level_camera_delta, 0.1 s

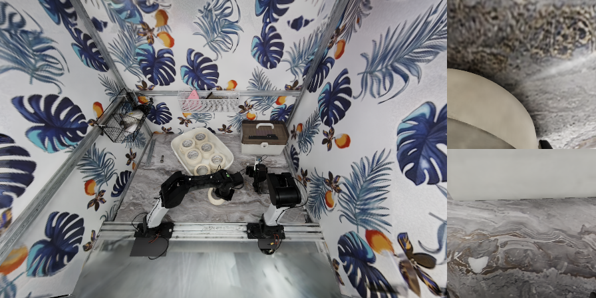R 220 847 541, 7 47 88, 100 0 -8, 93. L 2 868 332, -1 100 0, 92 1 -39, 23. Camera 891, 0 77 64, 100 0 0

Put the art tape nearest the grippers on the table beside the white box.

R500500500 L501498502501500499477
